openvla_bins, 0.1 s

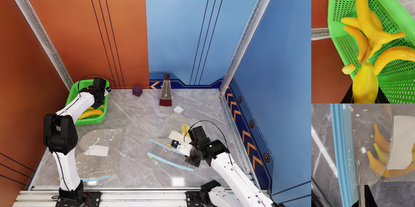R 162 258 783, -19 38 90, 40 -81 43, 7. L -395 -17 960, -55 9 83, 53 81 26, 28. Camera 880, 0 -65 -76

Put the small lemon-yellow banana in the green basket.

128 128 128 128 128 128 0 124 130 132 128 127 126 0
